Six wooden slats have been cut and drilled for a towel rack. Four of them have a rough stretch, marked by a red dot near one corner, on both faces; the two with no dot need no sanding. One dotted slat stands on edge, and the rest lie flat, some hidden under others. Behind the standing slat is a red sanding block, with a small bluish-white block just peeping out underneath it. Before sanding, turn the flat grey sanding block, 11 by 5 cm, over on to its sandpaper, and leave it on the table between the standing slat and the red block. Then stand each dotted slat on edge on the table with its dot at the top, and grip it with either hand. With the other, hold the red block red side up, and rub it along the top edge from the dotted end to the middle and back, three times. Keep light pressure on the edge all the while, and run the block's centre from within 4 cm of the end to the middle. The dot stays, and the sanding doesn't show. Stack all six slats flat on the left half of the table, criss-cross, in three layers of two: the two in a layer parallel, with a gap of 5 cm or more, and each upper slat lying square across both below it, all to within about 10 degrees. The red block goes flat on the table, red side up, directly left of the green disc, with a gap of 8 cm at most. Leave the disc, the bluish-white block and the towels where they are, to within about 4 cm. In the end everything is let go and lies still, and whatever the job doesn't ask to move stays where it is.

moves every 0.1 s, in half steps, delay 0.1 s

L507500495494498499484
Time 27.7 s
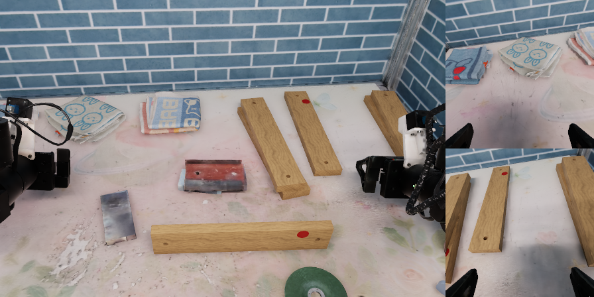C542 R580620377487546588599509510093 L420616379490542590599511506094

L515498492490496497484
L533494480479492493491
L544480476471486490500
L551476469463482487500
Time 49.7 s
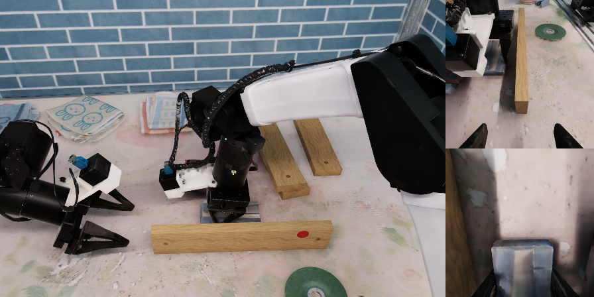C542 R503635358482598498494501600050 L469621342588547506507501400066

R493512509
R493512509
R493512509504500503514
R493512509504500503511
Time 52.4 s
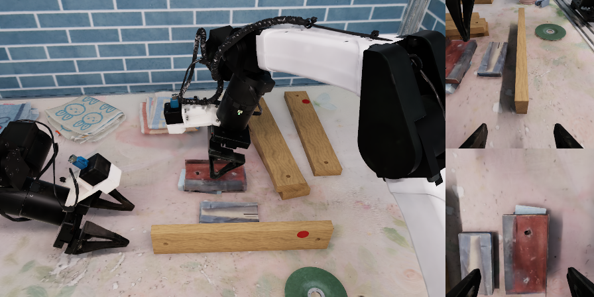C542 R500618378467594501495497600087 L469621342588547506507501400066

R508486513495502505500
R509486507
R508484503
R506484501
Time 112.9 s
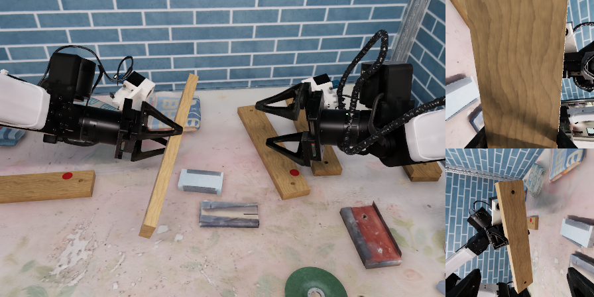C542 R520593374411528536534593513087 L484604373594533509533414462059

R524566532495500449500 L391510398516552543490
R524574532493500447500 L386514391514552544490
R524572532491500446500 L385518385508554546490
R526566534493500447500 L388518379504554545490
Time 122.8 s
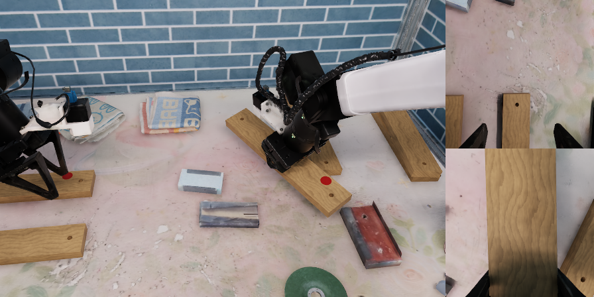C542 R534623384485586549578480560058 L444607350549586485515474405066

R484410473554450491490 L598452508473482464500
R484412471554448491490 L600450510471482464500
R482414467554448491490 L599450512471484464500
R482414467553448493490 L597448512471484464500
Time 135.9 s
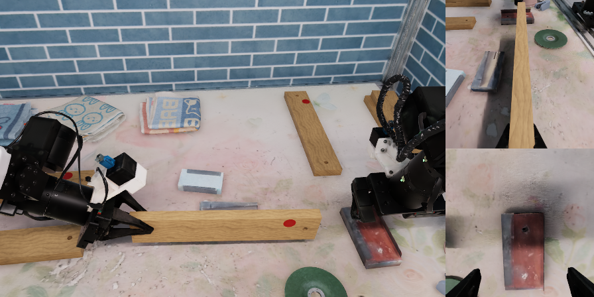C542 R570620349496593536599499513087 L478619341587548507507501400018

R500514500 L500508500
R500530500500498500500 L500518500
R500556498500496500500 L502534500
R500570502500494498500 L502542502
R499560508504494501500 L503536506
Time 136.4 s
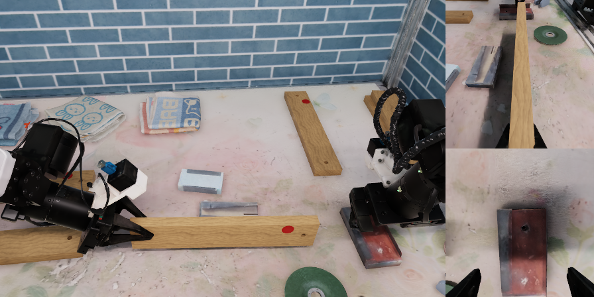C542 R570627347496594534599499513087 L478624340587549505507498400018

R498544518508496501500 L503526510506500499490
R497520524512496502500 L504514513510500499490
R495510522510496501500 L503514510508500499490
R496502516508496501500 L501514506506500501490
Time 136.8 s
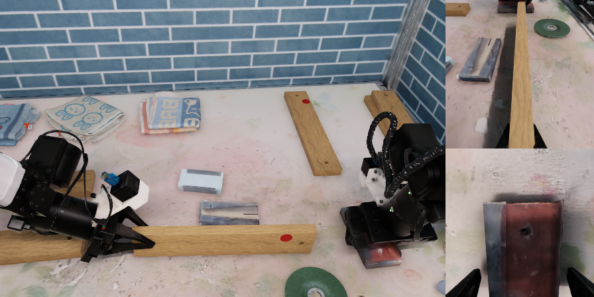C542 R571635347496594534599499514087 L478629340587548505507499400018

R494500511 L501512504
R495498505 L499510504
R495498503 L499508504
R496500501500498502460 L500508502
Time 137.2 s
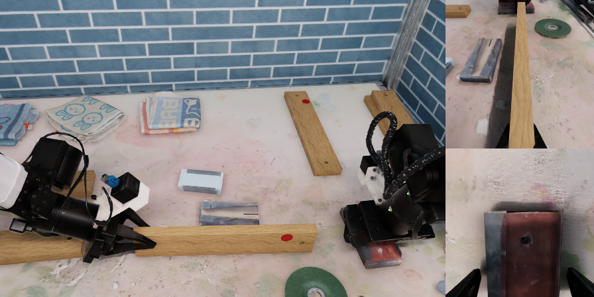C542 R570635348496593536599498514087 L478629340588547505506500400018

R496500499500498502460 L498508502
R496500501500498502460 L498508502
R498500500500498500460 L498508502
R498500500500500500460 L498506502
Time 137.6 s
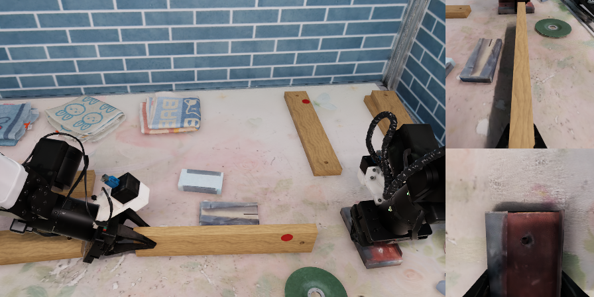C542 R570635349496593536599498515062 L478629341588547506506500400018

R498500500500500500460 L498506502
L498506500
L498506502
R499472504502500500490 L498506502
R499444510506502501490 L498506502
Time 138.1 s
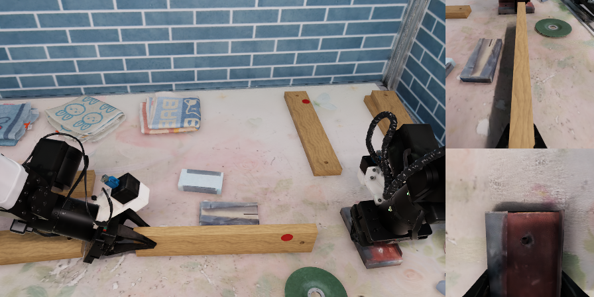C542 R570635349496593536599498515062 L478629341588547506506500400018

R493416505 L498506502
R487396504506502501490 L498506502
R486402496 L498506502
R465424479494506501490 L498504502
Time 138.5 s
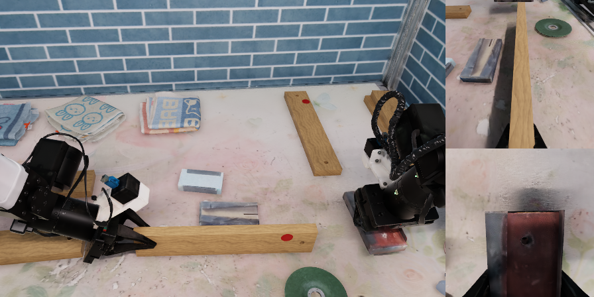C542 R569624351495592540599498515062 L478629341588547506506501400018

R448440466490510501490 L498504502
R444452466490510501490 L498504502
R441460472494514501490 L498504502
R439470475498518500490 L498504502
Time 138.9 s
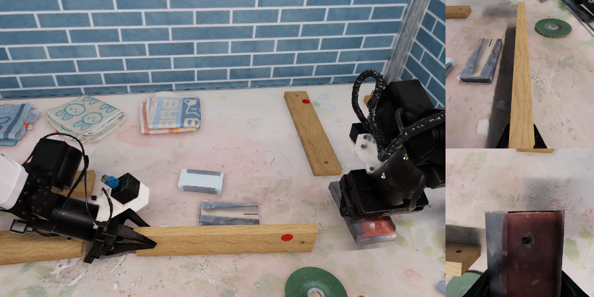C542 R560617347494593536599500517062 L478629341588547506506501400018

R428476478500518500490 L498504502
R446480484502518500490 L498504502
R457486492502520500490 L498504502
R466492497502520498490 L498504502
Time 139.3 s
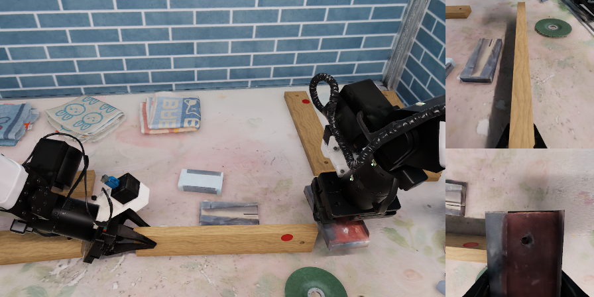C542 R548615343494594535599500516062 L478629341588547506506501400018

R464492497504518499490 L498504502
R468492500504516499490
R473488502506514501490
R479486507506512501490
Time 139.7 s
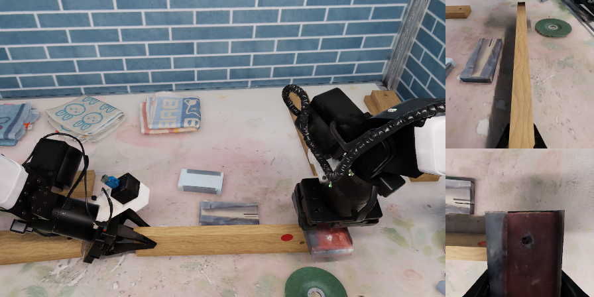C542 R543617341496594533599500511062 L478629341588547506506501400018

R486484510508510501490
R488488510508508499490
R488492512508508499490
R486496512508506501490
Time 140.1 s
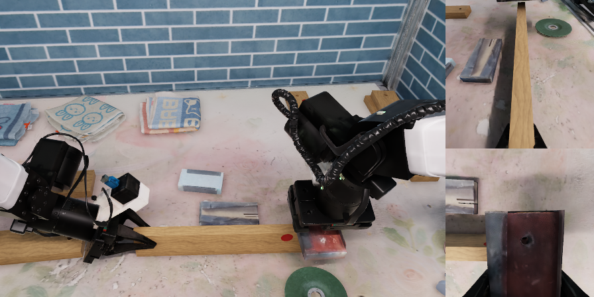C542 R540618340498594533600499509062 L478629341588547506506501400018

R486500512508506501490
R490496511508506501490
R495496509506506499490
R499496506506504499490
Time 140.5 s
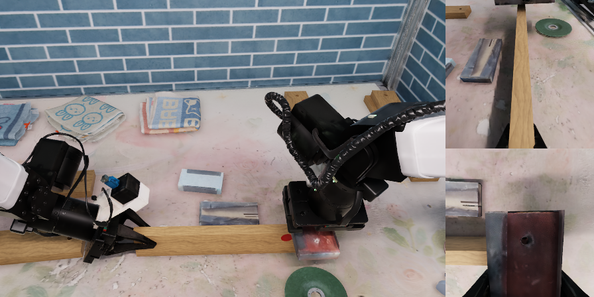C542 R539618341497594534600500508062 L478629341588547506506501400018

R501494506504504499490
R501494506504504499490
R501494504504504499490
R499494504
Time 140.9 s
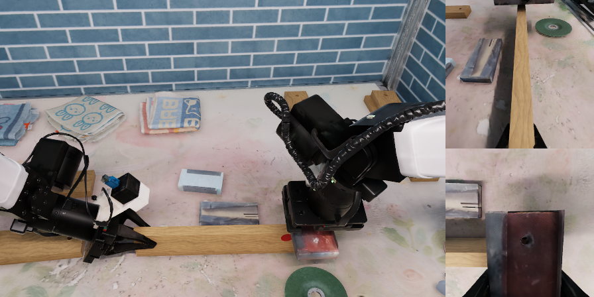C542 R539618341497594535600500507062 L478629341588547506506501400018

R499494504
R499494504
R499496504
R500496502
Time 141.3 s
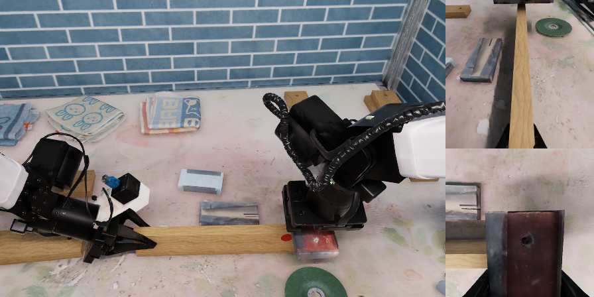C542 R539618341499593536600499506062 L478630341588547506506501400018

R498496502
R498496502
R498496502
R498496502
R498496502
R498496502
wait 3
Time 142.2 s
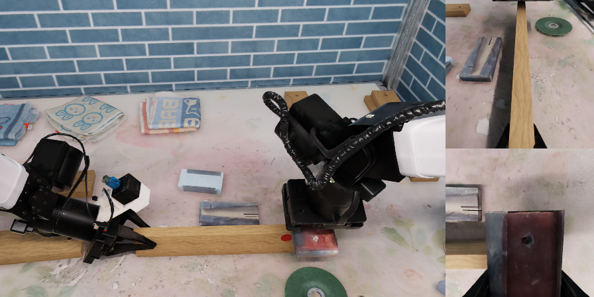C542 R539618342498593536600500506062 L478630341588548506506500400018

hold
R500508498
R499516496
R499520496
R501528494
R493528491497502506490
R481524489496502512490
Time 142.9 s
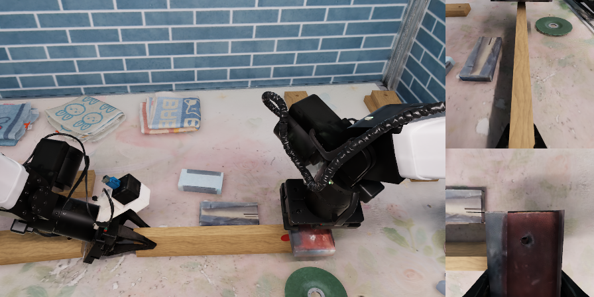C542 R538618342497593537600501506062 L478630341588548506506500400018

R457520488496500512490
R439518487495500509490
R421518485493500505490
R410510491495502505490
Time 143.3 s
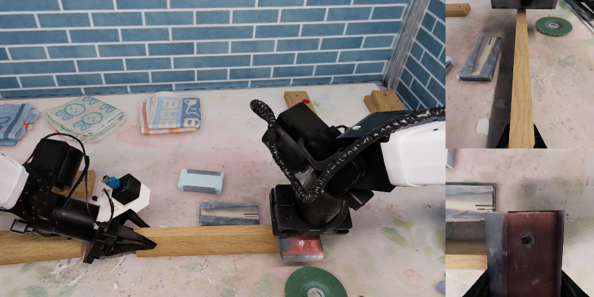C542 R532620341494593537600503507062 L478630341588548506506500400018

R434506497497504506490
R440508496497506504490
R438510495498508500490
R438508495
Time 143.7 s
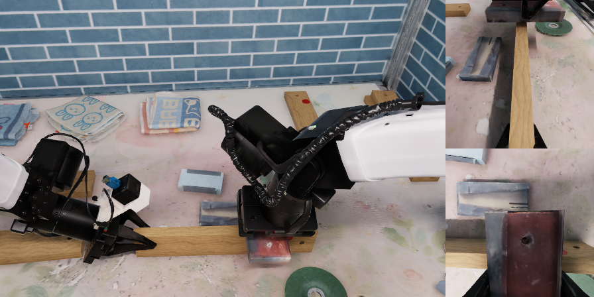C542 R519620340491593536599507508062 L478630341588548506506500400018

R434510493
R440512494499506496490
R450512495499506496490
R445514492497504494490
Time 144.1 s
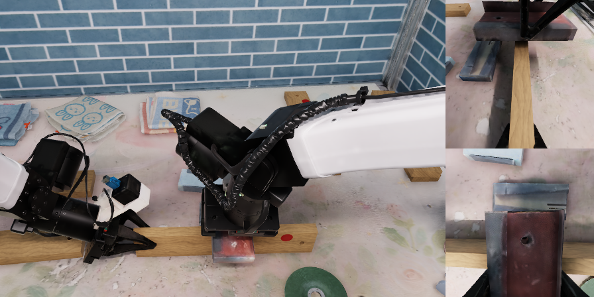C542 R506620339489592537599508508062 L478630341588548506506500400018

R443514492497506494490
R458514494497504494490
R513516494499504478490
R569518498499506462490
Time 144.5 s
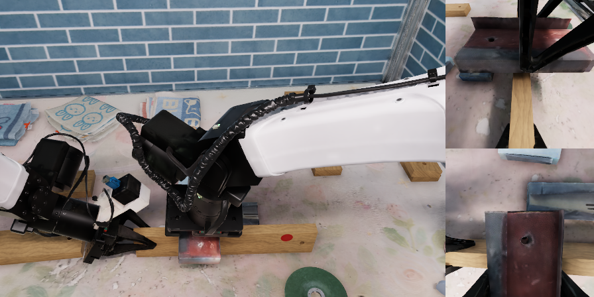C542 R495620339488592537599509508062 L478630341588548506506500400018

R599518502499506464490
R611518503500504474490
R593518501499502482490
R600510504498500486490
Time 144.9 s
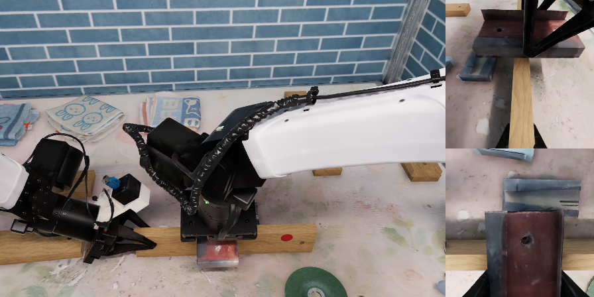C542 R506621338500593537600498505062 L478630341588548506506500400018

R598510504499498490490
R589510500499498490490
R595510499497498492490
R593512501497496492490
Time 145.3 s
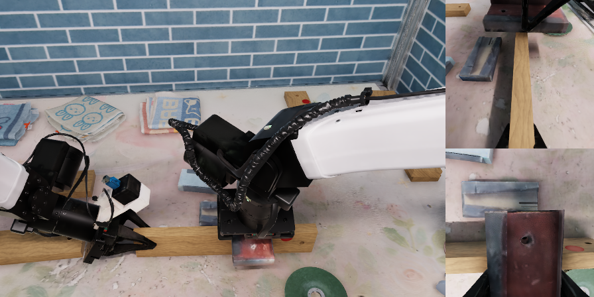C542 R516621339502593538600497504062 L478630341588548506506500400018

R583512499497496494490
R585512498497494494490
R585512496497492495490
R570514494497494495490
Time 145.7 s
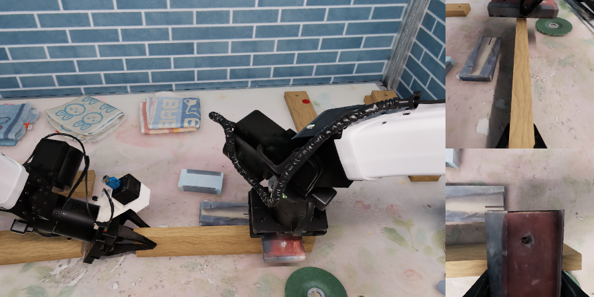C542 R530621341503592539600495503062 L478630341588548506506500400018

R570514494495494495490
R568516493493492495490
R530516488492492511490
R492514487492494525490
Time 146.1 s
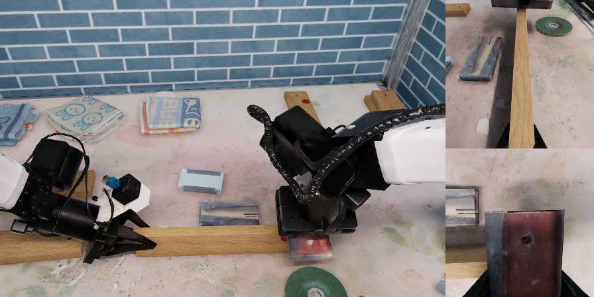C542 R539620342504592539600495503062 L478630341588548506506500400018

R446514482493492523490
R421514485494492517490
R409512483494494511490
R405512489495500509490
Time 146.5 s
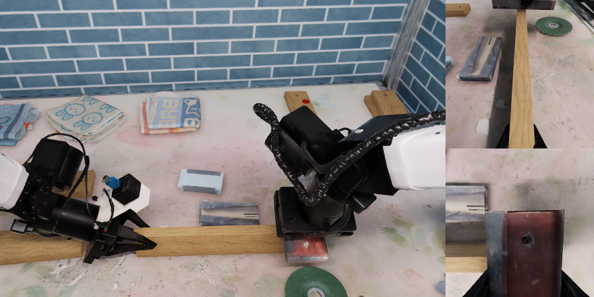C542 R531621341495592538600502507062 L478630341588548506506500400018

R405512489495502507490
R409514489495506505490
R439514491495506503490
R443514492496506501490
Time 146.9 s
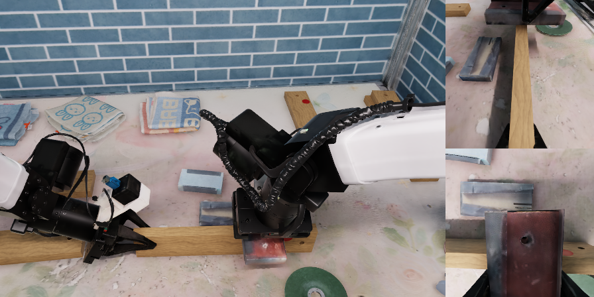C542 R516620340492592538599506509062 L478630341588548506506500400018

R441514492494506501490
R427514490494504499490
R425516487494504497490
R437516487495504495490
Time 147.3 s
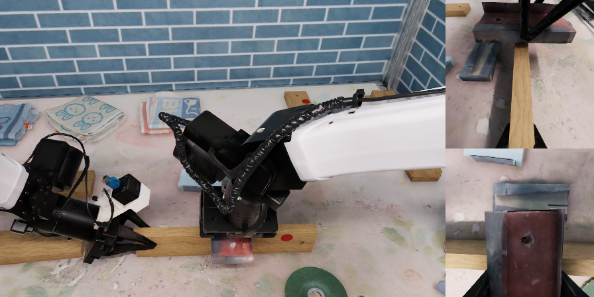C542 R505620339490592538599508508062 L478630341588548506506500400018

R447516489495506495490
R501518494497506479490
R551520497499506464490
R595520499499504465490
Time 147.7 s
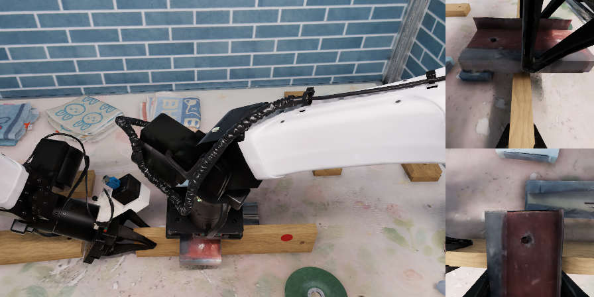C542 R496620339490592537599507507062 L478630341588548506506500400018

R615520502498504471490
R595516499497502481490
R605514501496502483490
R603514500498498488490
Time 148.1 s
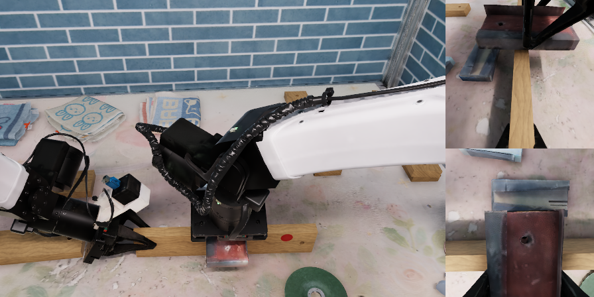C542 R507621339499593538600499505062 L478630341588548506506500400018

R593514497498498488490
R599514498496498487490
R597514499497496490490
R587516496495496491490
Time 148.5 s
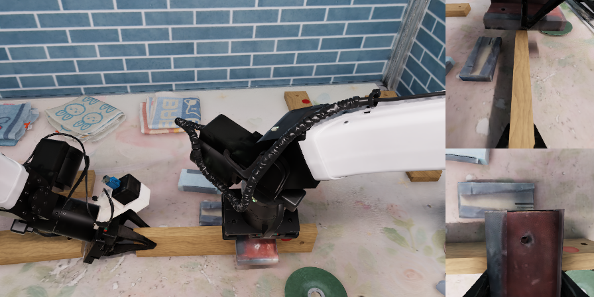C542 R518621340501592538600497504062 L478630341588548506506500400018

R594516495495494491490
R590516494495494493490
R574516492495494493490
R574516490493494493490
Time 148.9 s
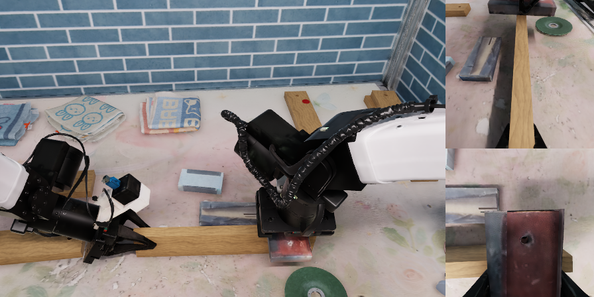C542 R533621341503592540600496502062 L478630341588548506506500400018

R572518490493492495490
R534518487493492509490
R494516483491492523490
R446516482491490523490
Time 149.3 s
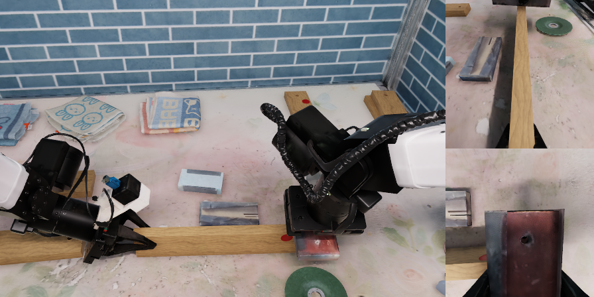C542 R540621342501592539600498502062 L478630341588548506506500400018

R424514483492492517490
R409514483492494511490
R401514486493498507490
R403516486493502507490
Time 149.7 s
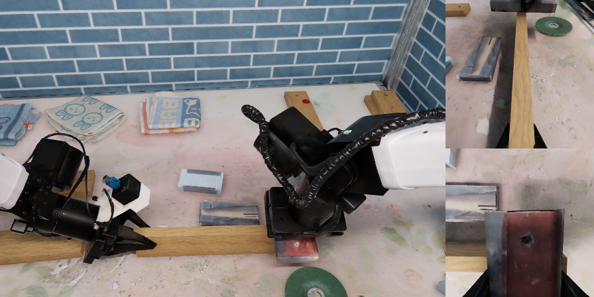C542 R530621341495592539600503507062 L478630341588548506506500400018

R407516485493504505490
R441516488494506503490
R445516488494506503490
R441516488494506501490
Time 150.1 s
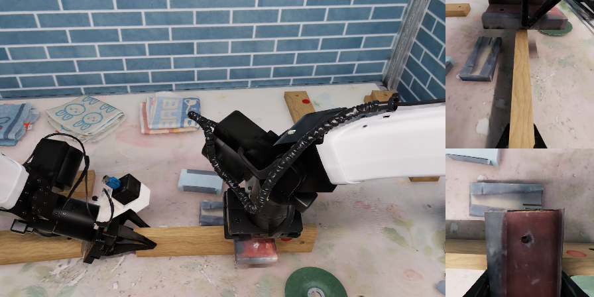C542 R515621340492592538600505508062 L478630341588548506506500400018

R425516487494504499490
R421518487494504499490
R435518487494504497490
R445518488495506495490
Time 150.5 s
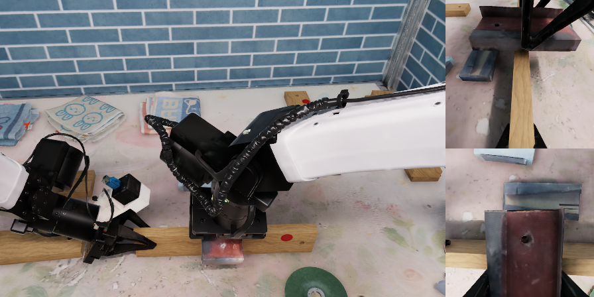C542 R502620339489592538599508508062 L478630341588548506506500400018

R499520492495506479490
R549520495497504465490
R595520497497504465490
R615520500498504471490
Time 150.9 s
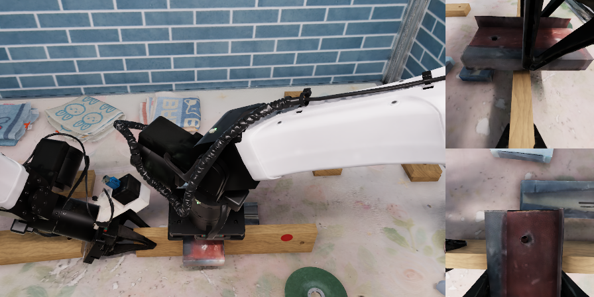C542 R498621338495592538600502507062 L478630341588548506506500400018

R619518501497502479490
R629516502496502483490
R621516503496500485490
R617516500496496487490
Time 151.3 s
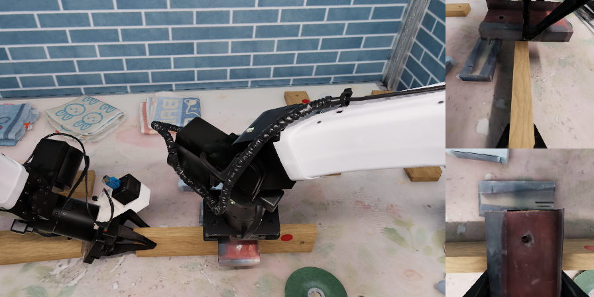C542 R512621339500592538600498504062 L478630341588548506506500400018

R589516496495494489490
R588516494495494491490
R588516494495494491490
R596518493495494493490
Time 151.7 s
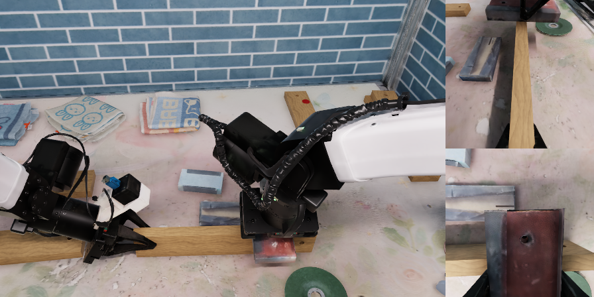C542 R525621341502592539600496503062 L478630341588548506506500400018

R596518493493494493490
R582518489493492493490
R564518489493492495490
R550488491492490503490
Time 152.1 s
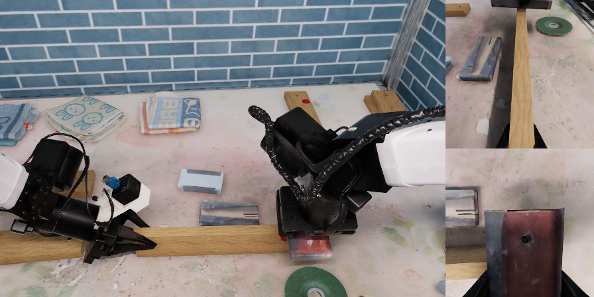C542 R539621342504592540600495502062 L478630341588548506506500400018

R545458496491492509490
R531462494493492509490
R514476490493492505490
R502500484492490503490
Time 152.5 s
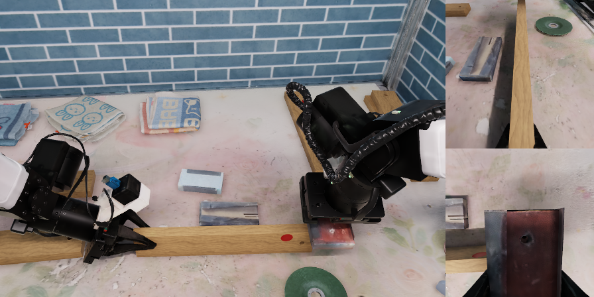C542 R545615344500591540600499502062 L478630341588548506506500400018

R502510482490492501490
R502508486492494501490
R502508488492494501490
R501506490494496499490
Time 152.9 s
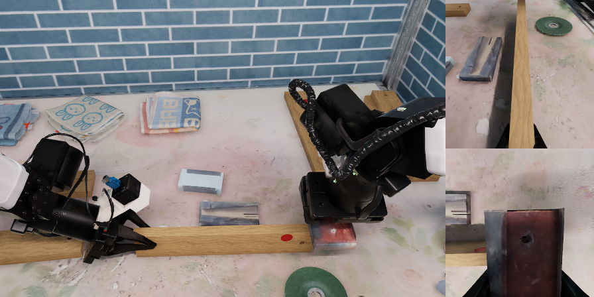C542 R545615342498593538600500505062 L478630341588548506506500400018

R501506494
R502504498
hold
hold
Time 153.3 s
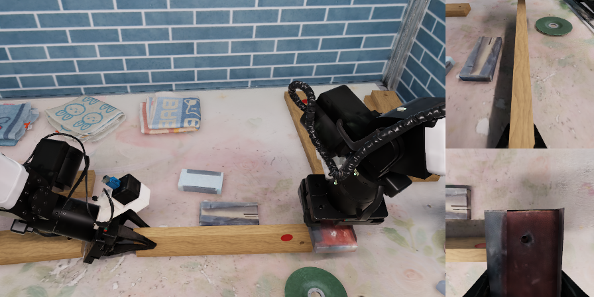C542 R545615341498593536600500507062 L478630341588548506506500400018

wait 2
R516502504
R529502510500498500490
R554504518500496500490
R570504520500490500490
R568502520502486500490
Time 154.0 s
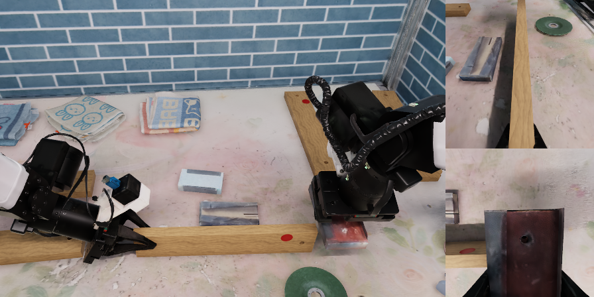C542 R552616344500594535600499504062 L478630341588548506506500400018

R563508523504482501490 L500500500500500500527
R561518525504478501490 L500500500500500500527
R551520523504480501490 L500500498500500500522
R532542519504482501490 L507494493
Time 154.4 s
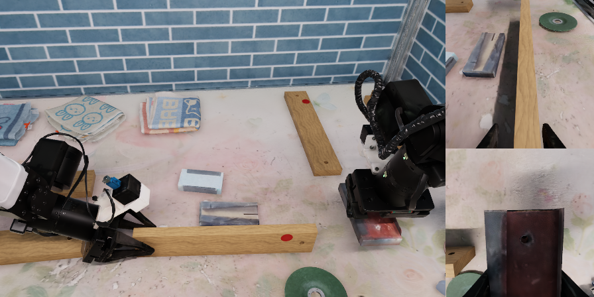C542 R565617346500594534600498505062 L477631342586550508508502400044

R510564516504482503490 L507492491499504494500
R501570510502486502490 L507492491499504494500
R496566512504490503490 L505478493499504494500
R495556522510494503490 L501464494501504492500
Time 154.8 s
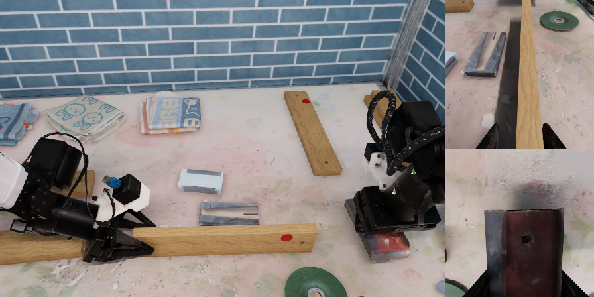C542 R570627346499595530599498511062 L477631342586550508508502400044

R493546523512496504490 L487444494501504494500
R493536519510498503490 L476428497503504494500
R493522519510498503490 L466428495500502498540
R494516517510498503490 L466436485496504499540
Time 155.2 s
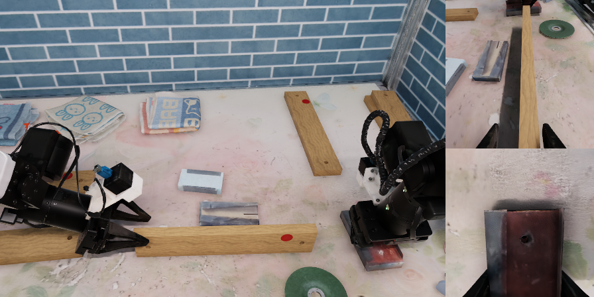C542 R570635347498595532599497513062 L474622343587549510509505401062

R495516509506498503490 L473450476497502506531
R495516503 L479456477503502508511
R496516499 L489462480510500514506
R497514495 L489470490516498518500
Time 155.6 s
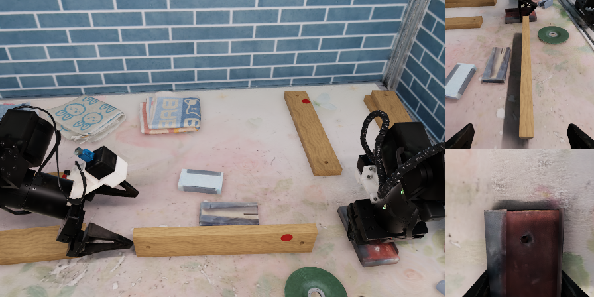C542 R569635349498593535599498513062 L471616341586550510509506401093

R497514494498498502519 L490478497519496521500
R497514492498498502519 L490482499519494523500
R497514492498498502517 L490484497519494525500
R497508495 L490488497517492525500
